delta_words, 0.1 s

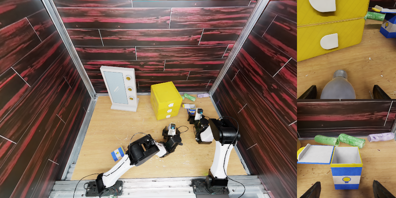R 376 815 562, 3 17 98, 100 1 -3, 68. L 183 856 449, 19 27 95, 98 -2 -19, 76. Camera 882, 1 75 66, 100 -1 0

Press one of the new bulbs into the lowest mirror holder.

R right 0 open 1 L left 2 down 5 away 3 cw 1 tipleft 2 open 1
